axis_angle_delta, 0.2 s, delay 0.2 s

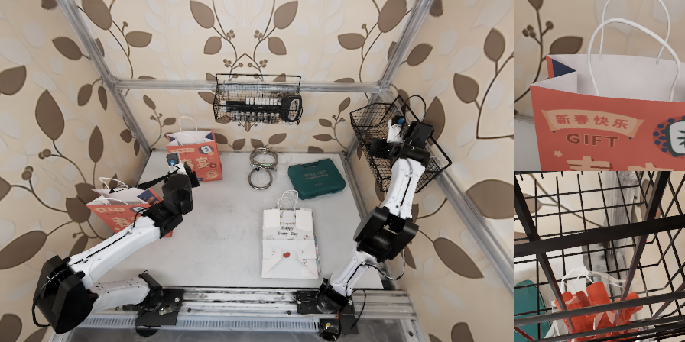R 479 -533 320, 81 -10 -57, -14 -99 -2, 73. L 374 214 311, 95 28 -11, 28 -96 2, 27. Camera -118 -60 891, 63 0 -77, 1 -100 0

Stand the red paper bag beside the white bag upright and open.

right position: 0.0 0.0 -0.4; rotation: 0.19 0.98 -0.09 0.8; gripper: 7.2
left position: 4.6 -2.6 -0.3; rotation: -0.33 -0.54 0.78 7.9; gripper: 2.8
